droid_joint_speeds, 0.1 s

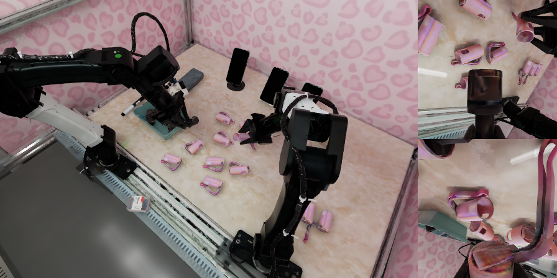R joints 21 110 80 -59 -42 60, 291 -74 86, -24 63 -74, -67 -66 -34, 30. L joints -44 63 58 -50 20 -73, 165 69 195, 15 -62 -77, 35 -70 62, 13. Camera -169 -224 733, 49 31 -81, 53 -84 0

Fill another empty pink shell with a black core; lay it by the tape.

[0.08, -0.09, -0.12, 0.10, -0.17, 0.37, 1.00, -0.10, 0.21, 0.02, 0.29, 0.12, -0.22, 1.00]
